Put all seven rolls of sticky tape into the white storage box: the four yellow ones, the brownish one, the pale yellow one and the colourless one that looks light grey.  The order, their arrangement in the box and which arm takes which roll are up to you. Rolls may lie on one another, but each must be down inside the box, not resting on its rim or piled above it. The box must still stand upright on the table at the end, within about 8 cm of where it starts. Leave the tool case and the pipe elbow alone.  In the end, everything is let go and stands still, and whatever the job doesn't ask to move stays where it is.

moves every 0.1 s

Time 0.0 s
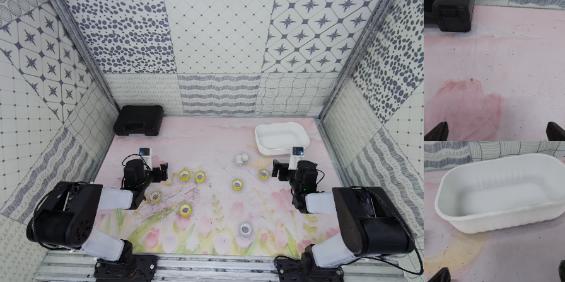C550 R576678373502542591600505496092 L434683376509550586600495492093

R495500492499498499500 L495497494499499500500
R490500484497497499500 L491493487498497499500
R477500463493490496491 L479485470493492498500
R466499447489485493491 L468478457489487497500
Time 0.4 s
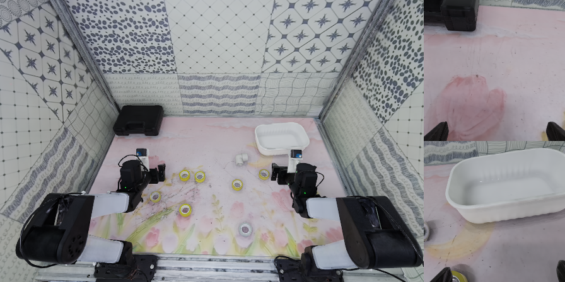C550 R570676365495545589600503503084 L429675370505550587600494498093

R459503433483478490488 L459479444482480495500
R457512426477474487493 L456490435475476494500
R459524419470472484489 L454500429468473492500
R460533414465469481493 L454501426465471491500
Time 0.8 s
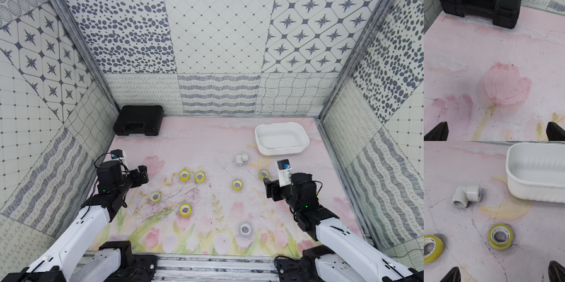C550 R556673348479556580596496528073 L416667357489561578597490521093

R462532413464469480494 L454503421464471490500
R464526414466469480500 L457504418465471490500
R468524416470472481500 L460507418468474490500
R474521421474477482500 L466507422471478490500
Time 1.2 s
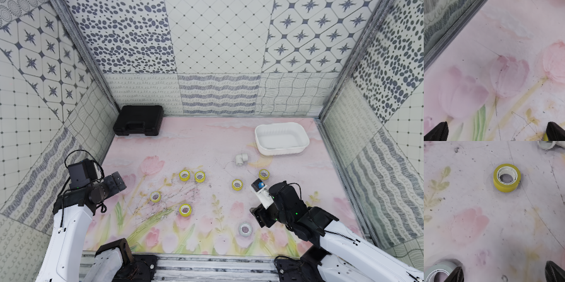C550 R538679323464580548577496564069 L397665336472582551583494555093

R482518435480485485500 L475508434478485492500
R487514448485492488500 L483507447483492493500
R494509467491499492500 L492506464489499495500
R497503480495502495500 L496503477493502496500
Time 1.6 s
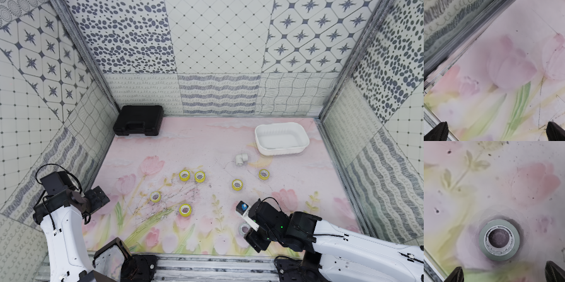C550 R531685306468591527565500576069 L388668320469590532573501569093

R500497494499504498500 L501499491497504497500
R501495500500504499500 L503498497499504498500
R501495502501503499500 L504496500500504499500
R501495502 L503495500
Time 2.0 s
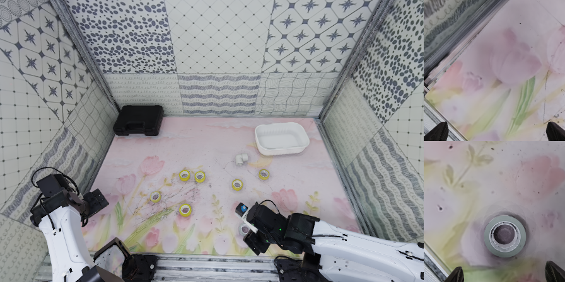C550 R531685305469591527566501575069 L388668318472591530574501567093

R501495502 L502495500
R501495502 L502495500
R501495502 L501496501
R501497501 L501497501
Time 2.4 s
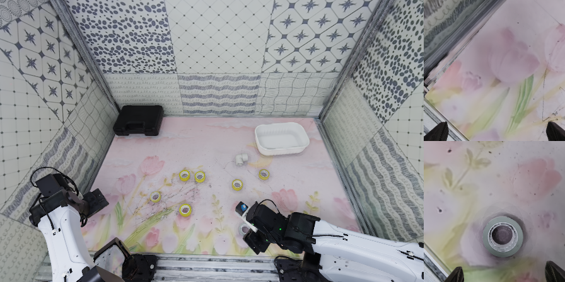C550 R531684305469591528567500574069 L389668318472591531575501566093

L500498500
hold
hold
hold
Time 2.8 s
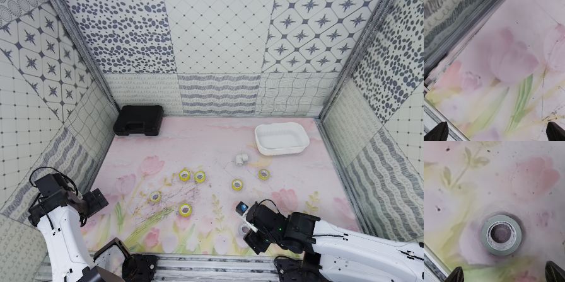C550 R531684305470591528567499574069 L389667318473591531576500566093

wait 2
R497507503
R494513506
R490524509
R488533510
R491532509
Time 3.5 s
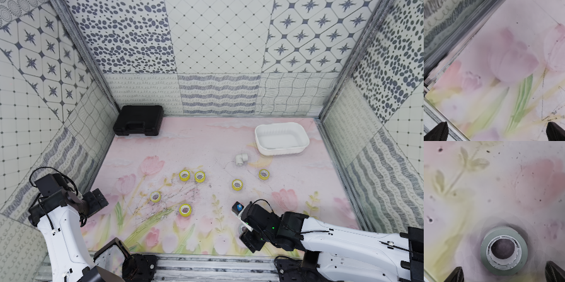C550 R529691307473592527568498574069 L389667318473591531576500566093

R492524507
R492510506501499504500
R495506503500499504500
R499506500
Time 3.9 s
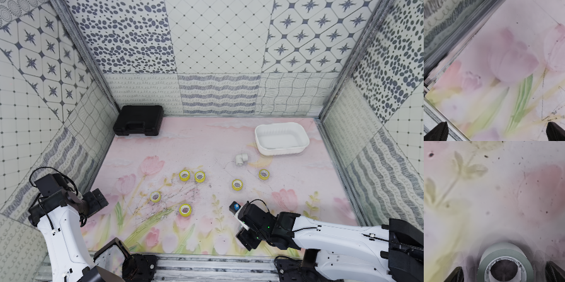C550 R527693309470591529568499573069 L389667318473591531576500566093

R502507498
R503508497
R504508496
R503507496
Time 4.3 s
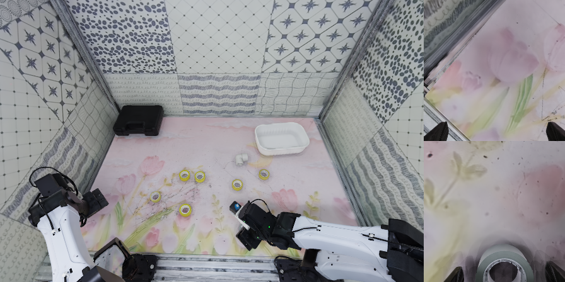C550 R527694309470591529568499573069 L389667318473591531576500566093

R502505497
R500502499
hold
hold
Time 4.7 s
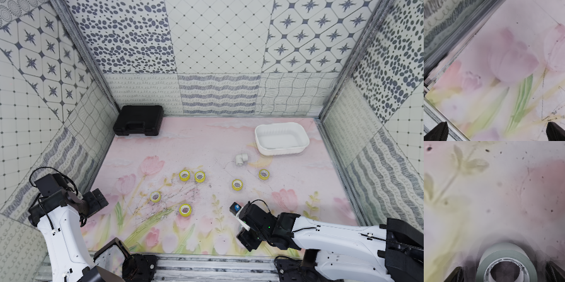C550 R527695309470591528567500574069 L389667318473591531576500566093

hold
hold
R501500500500500499460
R501500500501500499460
R501500500500500500478
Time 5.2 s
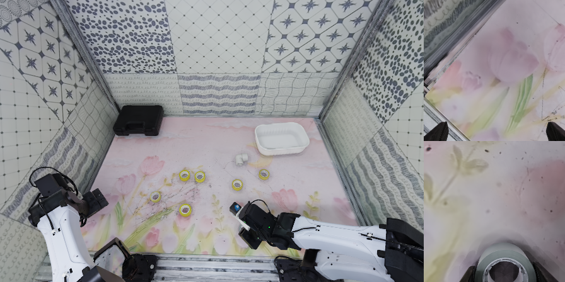C550 R527695309470591528567500574046 L389667318473591531576500566093

R500500499500500500483
R500500499500500500483
R500500499500500500483
R501490500
R501481500
R503458507500501500490
